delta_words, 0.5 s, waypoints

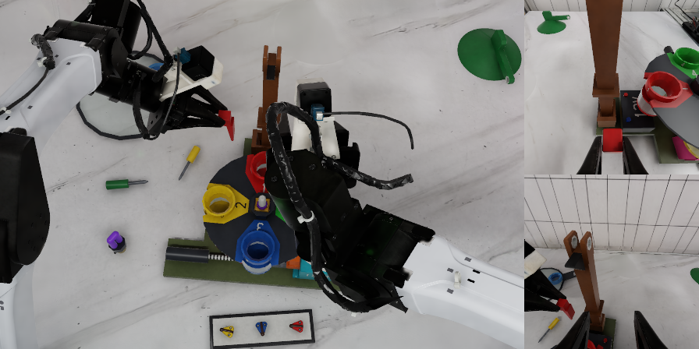R 58 622 351, -6 30 95, 100 -2 7, 40. L -59 729 418, 86 50 -10, -9 -4 -100, 16. Camera 853, 1 91 41, 100 -1 0

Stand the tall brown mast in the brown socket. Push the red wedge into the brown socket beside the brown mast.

R right 68 up 9 near 43 tipnear 6 ccw 17 tipright 4 open 1 L right 38 down 7 away 3 tipaway 2 ccw 1 tipright 1 close 16
